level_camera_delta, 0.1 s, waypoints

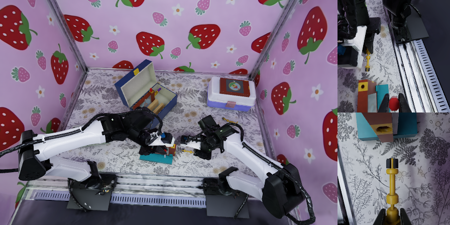R 139 829 327, -35 93 7, 22 1 98, 18. L -11 696 281, 71 68 -18, -25 0 -97, 11. Camera 911, 1 83 56, 100 -1 0

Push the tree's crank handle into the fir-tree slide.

R484498504503496505482 L500500500500498500489
